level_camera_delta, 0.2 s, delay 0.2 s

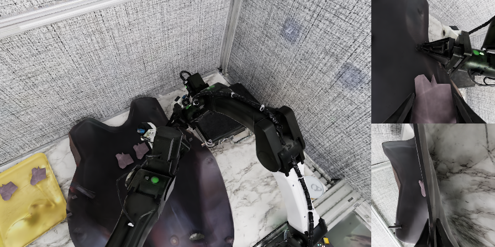R -68 641 381, -78 57 -26, 61 79 -9, 8. L -37 571 291, 11 64 76, 65 -63 43, 51. Camera 752, -1 85 53, 100 1 0

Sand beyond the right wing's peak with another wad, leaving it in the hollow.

R500499500500500501494 L474564476495477474460
